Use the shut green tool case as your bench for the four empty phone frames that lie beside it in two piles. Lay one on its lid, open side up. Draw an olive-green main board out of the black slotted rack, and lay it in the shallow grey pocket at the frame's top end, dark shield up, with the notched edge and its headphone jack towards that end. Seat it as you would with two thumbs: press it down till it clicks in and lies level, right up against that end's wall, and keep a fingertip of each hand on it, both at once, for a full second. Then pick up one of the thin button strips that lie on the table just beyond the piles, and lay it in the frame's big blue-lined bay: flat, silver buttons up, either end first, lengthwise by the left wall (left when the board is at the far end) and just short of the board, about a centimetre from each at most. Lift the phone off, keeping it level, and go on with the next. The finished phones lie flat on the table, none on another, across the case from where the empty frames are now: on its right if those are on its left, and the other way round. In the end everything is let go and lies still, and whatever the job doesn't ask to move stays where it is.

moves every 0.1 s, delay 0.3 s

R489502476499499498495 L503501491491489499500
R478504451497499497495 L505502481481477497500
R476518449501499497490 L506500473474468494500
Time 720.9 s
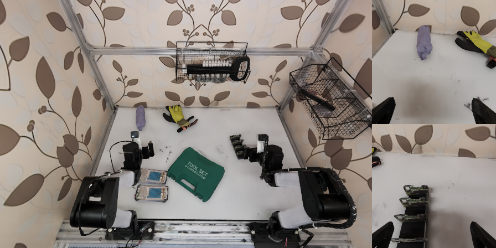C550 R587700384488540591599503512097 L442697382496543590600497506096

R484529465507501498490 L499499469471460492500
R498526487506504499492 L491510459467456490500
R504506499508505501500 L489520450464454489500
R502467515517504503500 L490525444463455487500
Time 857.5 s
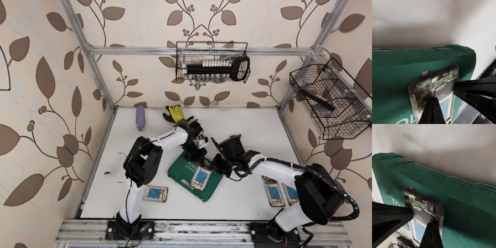C550 R530707352450583523573555460000 L520705353548583472573444460000

R501505503 L498508501
R502505503 L498508500
R502505502 L498507500
R502505501 L498507500
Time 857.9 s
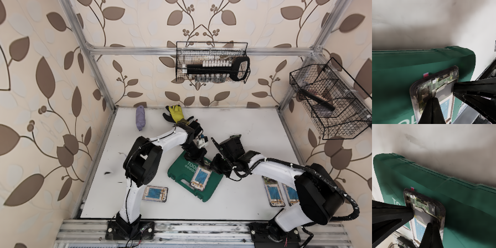C550 R530707353449583524573556461000 L521705354549582472572443461000

R503505501 L498507500
R503505500 L498506500
R503504500 L498506500
R503504500 L498506500
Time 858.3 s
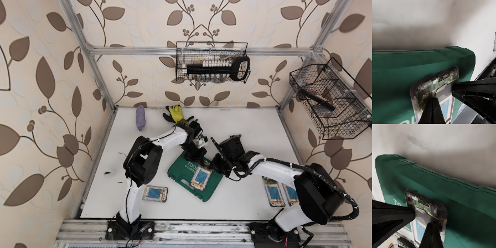C550 R529707353449582525573557462000 L521705354550582472572442461000

R503504500 L498506500
R504504500 L498506500
R504504500 L498506500
R504504500 L498506500
R503504500 L498506500
R503504500 L498506500
R504504500 L498506500
R504504500 L498506500
R503504500 L498506500
R503504500 L498506500
R504504500 L498506500
R504504500 L498506500
R503504500 L498506500
R503504500 L498506500
R504504500 L498506500
R504504500 L498506500
R503504500 L498506500
R504504500 L498506500
R504492500 L498492501
R504480500 L498478502
R511470497 L487471511503505505514
R517460493 L476464520505510508506
R533459482 L457469532510520511507
R547460476503499505500 L440477537512528515500
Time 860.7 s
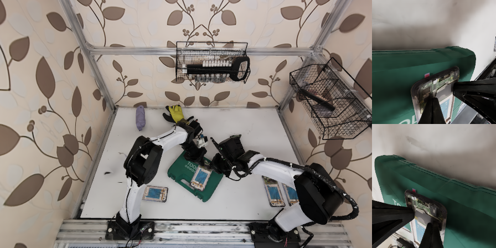C550 R530707353452584525574554460000 L520704355548583471573444461001

R558468469503498505500 L427487536514534519509
R560479460501496504500 L422491534515538520506
R535484469500493505500 L423489534517540519509
R512486479500492505500 L425486537519541517506
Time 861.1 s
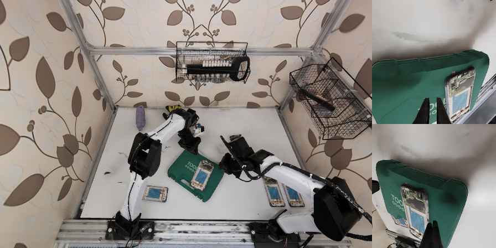C550 R543699349456586527574552457000 L509700370534591477573459445009

R494487490501491506500 L434494537519538514507
R490486494502493507500 L442504536519535511500
R490485497503494507500 L465522525514526506500
R491485498503495507500 L485532515511518502500
